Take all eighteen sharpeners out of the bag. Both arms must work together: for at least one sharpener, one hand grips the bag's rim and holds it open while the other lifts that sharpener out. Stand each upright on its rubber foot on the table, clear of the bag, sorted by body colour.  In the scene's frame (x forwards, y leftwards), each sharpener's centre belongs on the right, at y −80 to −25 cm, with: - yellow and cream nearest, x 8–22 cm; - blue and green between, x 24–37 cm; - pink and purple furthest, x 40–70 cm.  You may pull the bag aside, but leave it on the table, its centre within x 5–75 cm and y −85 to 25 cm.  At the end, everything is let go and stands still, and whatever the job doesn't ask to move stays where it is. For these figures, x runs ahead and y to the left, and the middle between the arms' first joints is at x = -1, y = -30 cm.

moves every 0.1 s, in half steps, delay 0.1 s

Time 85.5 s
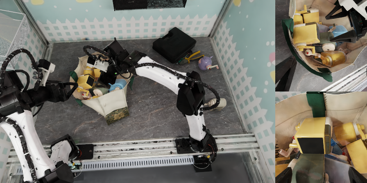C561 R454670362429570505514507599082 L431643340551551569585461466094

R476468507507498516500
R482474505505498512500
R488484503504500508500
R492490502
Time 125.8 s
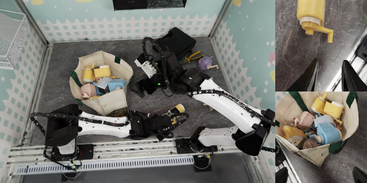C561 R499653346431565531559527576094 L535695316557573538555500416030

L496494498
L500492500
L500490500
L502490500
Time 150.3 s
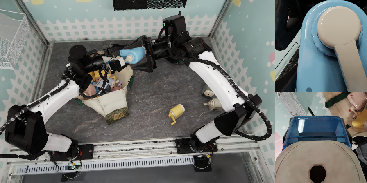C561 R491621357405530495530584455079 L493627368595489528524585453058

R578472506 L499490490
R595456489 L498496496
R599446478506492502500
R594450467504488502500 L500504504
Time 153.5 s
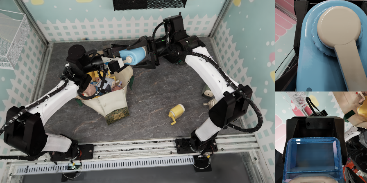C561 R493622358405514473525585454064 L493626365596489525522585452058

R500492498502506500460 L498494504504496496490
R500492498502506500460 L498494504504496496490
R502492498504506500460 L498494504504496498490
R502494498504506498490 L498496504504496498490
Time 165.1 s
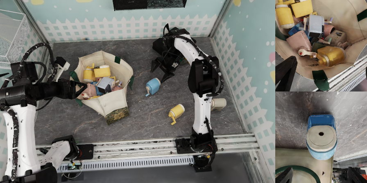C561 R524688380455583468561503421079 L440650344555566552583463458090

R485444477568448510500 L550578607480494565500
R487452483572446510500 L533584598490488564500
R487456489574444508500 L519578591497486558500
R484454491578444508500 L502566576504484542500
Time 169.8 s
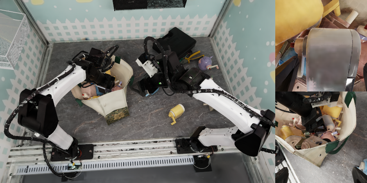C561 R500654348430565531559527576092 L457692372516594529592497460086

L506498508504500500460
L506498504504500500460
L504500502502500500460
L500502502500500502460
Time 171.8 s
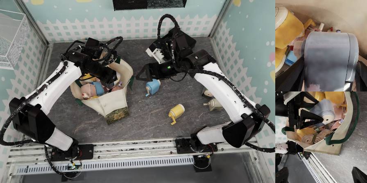C561 R506648351423564507558564550092 L466672370531589533581493442064

R508442456427502516495 L557334411540572458490
R507446454429502516500 L550334403541572456490
R489462451437500515500 L560364399535572454490
R473472452445500515500 L572396394529570454490
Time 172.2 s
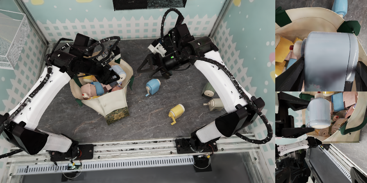C561 R506638348418556488553582521086 L475650359557575533556493417064

R474482464461500510500 L578432398520566457490
R481486477475500509500 L577454406516560461490
R491492487488500505500 L554458437516542467490
R494496494494498504500 L534452460516528473490
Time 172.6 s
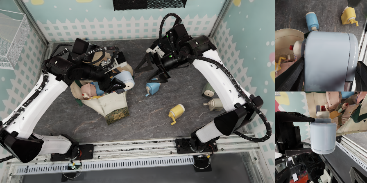C561 R503636345415549480550587504086 L485645347575564518531491405064

R496498492 L517452475513518479490
R496498492 L511456479513514483490
R498500494 L509458480511512485490
R498500496 L509460480511512485490
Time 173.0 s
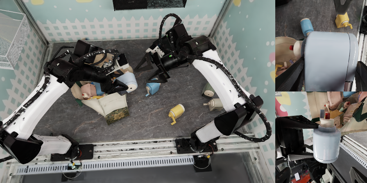C561 R503635344415548479549587503086 L487644345578560515525491404064

L507464482509510486490
L505472486507508490490
L502484494504504494490
L502494500
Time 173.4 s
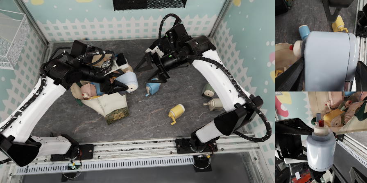C561 R503635344415547479548588503086 L488640343582555513521493402064

hold
hold
hold
hold
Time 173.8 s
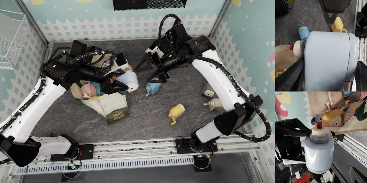C561 R503635344415548478548588503086 L489640343583555513520494402064

R470512492498504492500
R441524485499506484500
R427536486501508484500
R430538502503512488500
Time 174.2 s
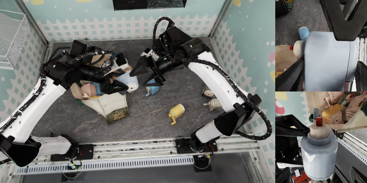C561 R497637339418550474551586503086 L489640343583555513520494402064

R447534521504516494500
R456522528506516498500
R472510529508514500460
R483500525508512500460
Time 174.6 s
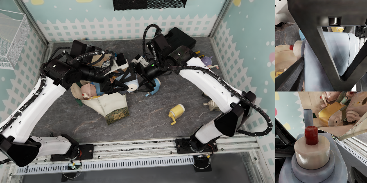C561 R489643337419553474555584501077 L489640343583555513520494402064

R493498524508510500460
R499504524506512496460
R499504524506512496460
R499504524506512496460
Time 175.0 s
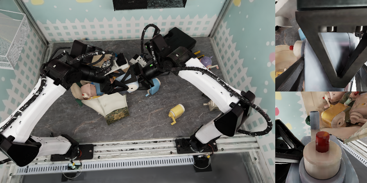C561 R488643337418552474553585502056 L489640343583555513520494402064

R499502522506510496490
R499502520504510496490
R499502518504510496490
R499502516502508496490
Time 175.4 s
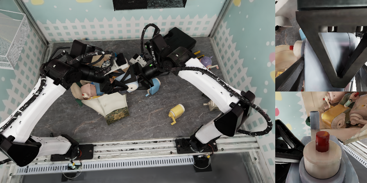C561 R487643338418552475553585503056 L488640343583555514520495402064

R499502514502508496490
R499502512502508498490
R499502512500506498490 L502498496
R499502510500506498490 L502498496
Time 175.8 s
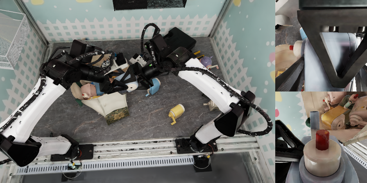C561 R487643338418553477554584503056 L488640343582555514520495402064

R499504510 L502500496
R499502510 L502498496
R499502510 L502498496
R499502510 L502498496
R499502510 L502498496
R500502508 L502498494
R500502508 L502498494
R500502508 L502498494
R500502508 L502498494500502500522
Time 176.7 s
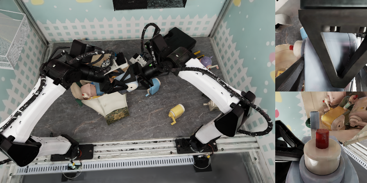C561 R487643338418553477554584503056 L488640344582555514521495402064

R500502508 L502498494500502500522
R502502508 L502498494500502500519
R500496492500494504490 L500502494
R501496490500490504490 L500504492
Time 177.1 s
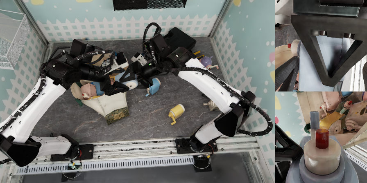C561 R487644341419555482556583499056 L488639344582555516522496402084

R501496490500490504490 L500504492
R501496490500490504490 L481492489
R501496490500492504490 L463478486
R500494492500494504490 L433460482
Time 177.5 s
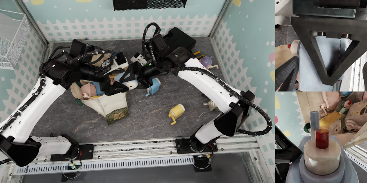C561 R487644341419555481556583501056 L488638344582555515521495402084

R502494494 L411452479
R501494490 L397466480492494502500
R499492486 L397484480486488503500
R513488487507494490490 L407514483476478501500
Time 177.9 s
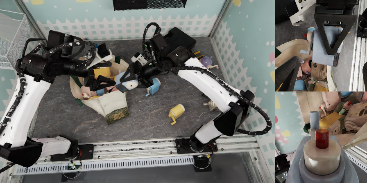C561 R487644341419555481556583501056 L475627343583552520524498403084

R525484485513492479490 L416528489472468496500
R568494508528496470490 L420542494470458492500
R608514530542500462490 L418550497466448490500
R638556548541502448490 L416554503467442486500
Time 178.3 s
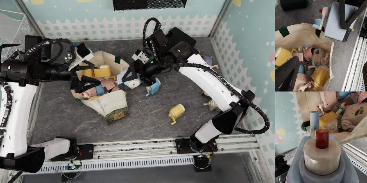C561 R491643341424563483562578509056 L460628342580551531542490410084

R649570560541504440490 L416554505467438484500
R643582560536500432490 L413554507469436482506
R637594558528496425490 L409550507473434482506
R637608558516492421490 L415550507475438483506
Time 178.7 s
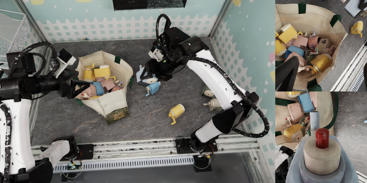C561 R511653352443582499581556518056 L446634341570551551568477430088

R637622558505492416490 L424550506475442483500
R631630549497490418490 L436548504477452483500
R626626539494488422490 L442546505479456483500
R603628524495488438490 L462538504485470487500
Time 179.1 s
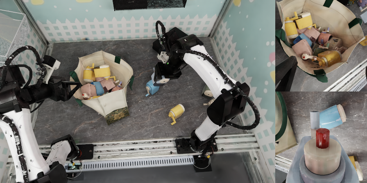C561 R528671361476597500594524523056 L434639340555551566583467455092

R583630517497490452490 L480530505488484491500
R555616511500494468490 L488522505490492493500
R533596512503496480490 L488522507490494495500
R519570513507498488490 L488522507490494495500
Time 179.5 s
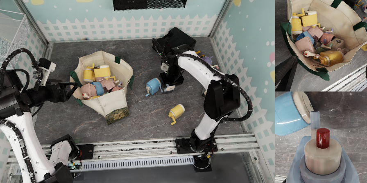C561 R539691362496600494596505527056 L432640339552550569585464463092

R513554511506500492490 L488522507492496496500
R512532509506502492490 L490520507492496498500
R512518505502502492490 L494514506
R514510503500502492490 L498506502
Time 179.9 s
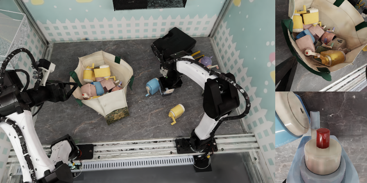C561 R539699363497600497596504529056 L431642340551552568585461466092

R514508497498504492490
R516508495498504492490
R516508493497504490490
R514506493496504492490
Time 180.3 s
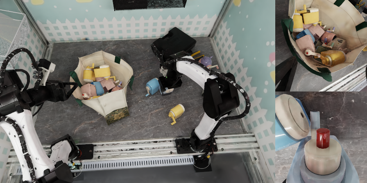C561 R539699364497600499596503529056 L431643340551552568585461466092

R512504495496502494490
R508502492
R506500492
R502500494
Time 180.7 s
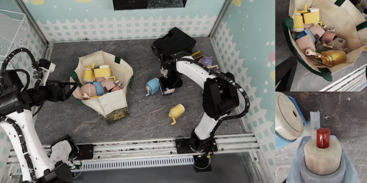C561 R541700364500600498596500529056 L431643340551552568586461466092

R500502496
R500500498
hold
hold
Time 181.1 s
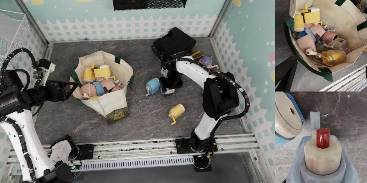C561 R541700364501600497596500528056 L431643340551553568586461466092

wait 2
R500516496502500496490
R501530490502500494490
R500538492502500494490
R496536504506500496490
R489530513508500498490
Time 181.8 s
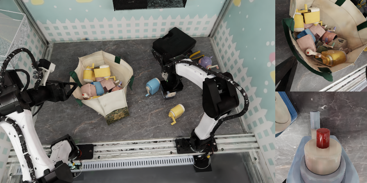C561 R543705361504600494596498527056 L431643340551553568586461466092

R489528513508498500490
R489518513508498500490
R491508512506498502490
R491506510
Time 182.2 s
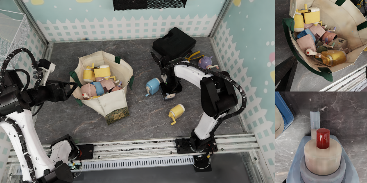C561 R543708361505600495596496527056 L431643340551553568586461466092

R491506510
R491506510506498502522
R491506510506498502522
R491506510506498502520
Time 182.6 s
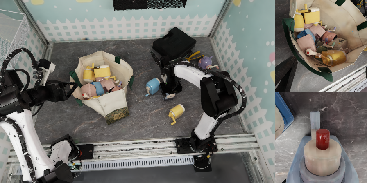C561 R543708361505600496596497527066 L431643340551553568586461466092

R494500504
hold
R500500496
R502500496
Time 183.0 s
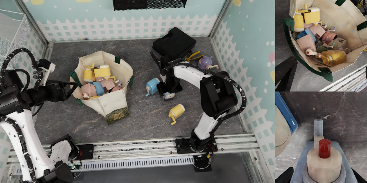C561 R541709363503600499596497527076 L431643340551553568586461466092

R502470496
R500442496
R498392498
R496350502
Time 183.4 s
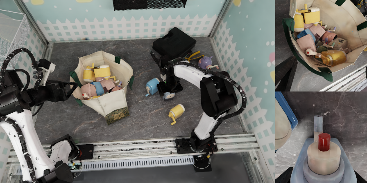C561 R541706362504600497596497527076 L431643340551553568586461466092

R500376494
R509420482
R514466471494502496500
R511482479494502496500
